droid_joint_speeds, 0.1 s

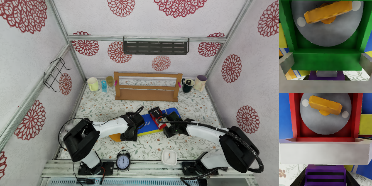R joints 35 82 36 -26 1 7, 227 -148 27, 30 17 -94, 47 -88 -1, 54. L joints -49 91 49 -46 -2 -48, 170 116 32, 5 0 -100, -4 -100 0, 54. Camera -140 60 876, 64 -1 -77, 0 -100 1

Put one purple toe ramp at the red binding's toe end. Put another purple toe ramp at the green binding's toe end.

[-0.01, 0.06, 0.05, 0.01, 0.00, -0.01, 0.69, 0.03, 0.04, 0.04, 0.00, 0.00, 0.03, 0.69]
